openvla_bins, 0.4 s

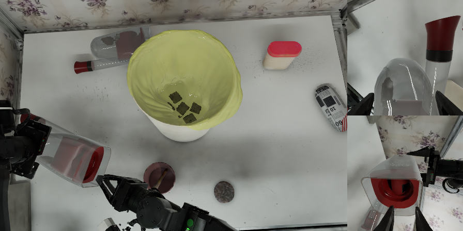R -164 154 754, -86 -36 36, -31 -19 -93, 29. L -338 80 804, 1 5 100, 33 -94 5, 81. Camera 1013, -3 -26 -97

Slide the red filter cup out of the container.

136 108 139 130 130 124 75 130 118 124 131 129 122 105
